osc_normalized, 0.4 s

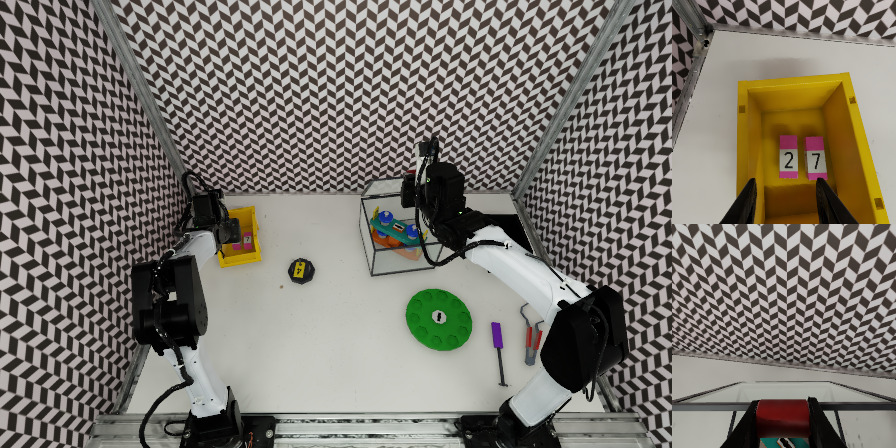R 494 -119 319, 95 13 -28, 14 -99 1, 30. L 500 385 109, 68 9 -72, 13 -99 0, 42. Camera -117 62 886, 63 1 -77, 0 -100 -1

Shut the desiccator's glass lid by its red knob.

[-0.240, -0.032, -0.238, -0.027, 0.130, 0.001, 0.49, 0.000, 0.000, 0.000, 0.000, 0.000, 0.000, 0.11]
